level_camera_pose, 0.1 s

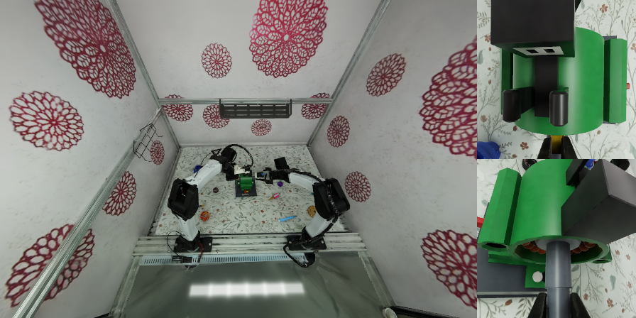R 126 771 495, -78 58 22, -6 -42 90, 18. L -10 740 483, 41 89 18, 6 17 -98, 8. Camera 878, 0 76 65, 100 0 0
R531693374422558522494458590018 L497685371541589518506517402008

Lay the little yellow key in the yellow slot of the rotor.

R531693374422558522494458590000 L497686371541589517506517402000
